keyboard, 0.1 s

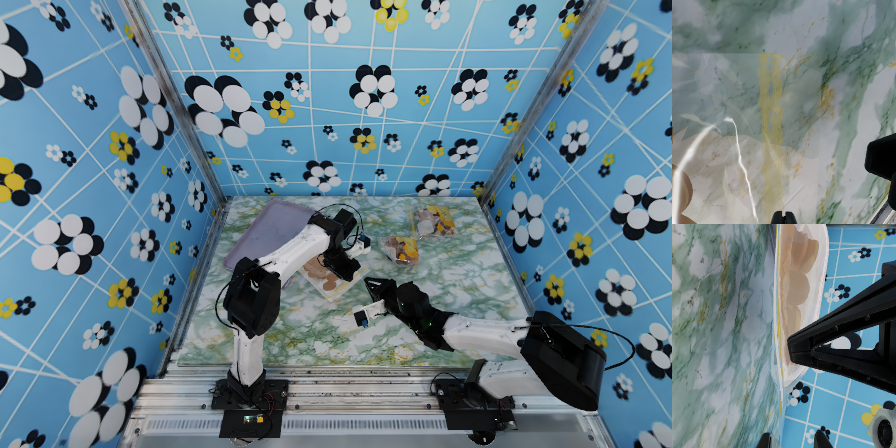R 96 758 389, -58 35 74, -25 -94 25, 22. L 38 767 411, 36 93 -11, 62 -32 -72, 2. Camera 886, 0 77 63, 100 1 0

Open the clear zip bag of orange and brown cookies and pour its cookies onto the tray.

R> x1 L> s1 x2
